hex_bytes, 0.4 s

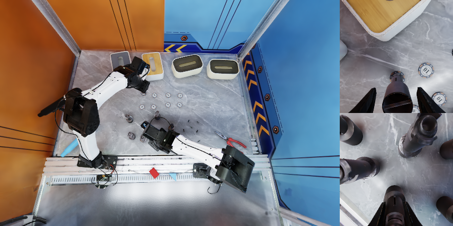R -34 793 134, -26 94 22, 64 0 77, 26. L -122 766 439, 15 93 33, 89 1 -45, 59. Camera 849, 5 94 33, 100 -5 0

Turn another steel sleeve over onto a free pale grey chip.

8658336AE9978DAA81DE782A83D6036DCA727845B5
